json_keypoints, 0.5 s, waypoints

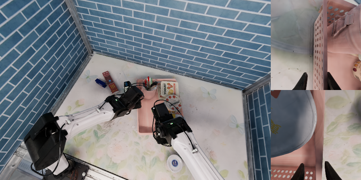R 297 -88 91, 11 1 -99, -93 -35 -11, 36. L 426 91 78, 57 -10 -82, 33 -88 34, 35. Camera 153 -2 752, 45 15 -88, 32 -95 0
{"right": {"points": [283.6, -88.6, 210.3, 323.0, -78.2, 94.1, 271.0, -97.7, 88.1]}, "left": {"points": [357.6, 103.6, 176.4, 434.8, 67.2, 87.7, 416.8, 115.3, 69.1]}}

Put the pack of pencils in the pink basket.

{"right": {"points": [291.3, -179.6, 293.6, 332.9, -166.5, 178.3, 281.9, -189.0, 171.1]}, "left": {"points": [396.3, 164.6, 214.2, 466.4, 149.1, 111.9, 428.5, 206.4, 101.0]}}
